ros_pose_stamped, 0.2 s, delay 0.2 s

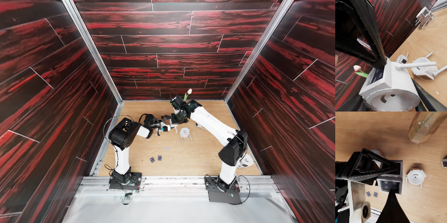R 332 -5 198, 26 25 -93, 21 -96 -19, 0. L 361 8 151, 21 -98 0, -57 -12 -81, 72. Camera -58 26 795, 63 4 -78, 5 -100 -1
right_pose: {position: {x: 0.3317, y: -0.0045, z: 0.1979}, orientation: {x: -0.980, y: -0.089, z: -0.141, w: 0.112}}
right_gripper: {position: 0.0000}
left_pose: {position: {x: 0.3613, y: 0.0077, z: 0.1510}, orientation: {x: 0.287, y: -0.647, z: 0.692, w: 0.144}}
left_gripper: {position: 0.0718}

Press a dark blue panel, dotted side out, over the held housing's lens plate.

right_pose: {position: {x: 0.3338, y: -0.0020, z: 0.2066}, orientation: {x: -0.977, y: -0.089, z: -0.152, w: 0.121}}
left_pose: {position: {x: 0.3601, y: 0.0084, z: 0.1494}, orientation: {x: 0.290, y: -0.647, z: 0.690, w: 0.142}}
left_gripper: {position: 0.0311}
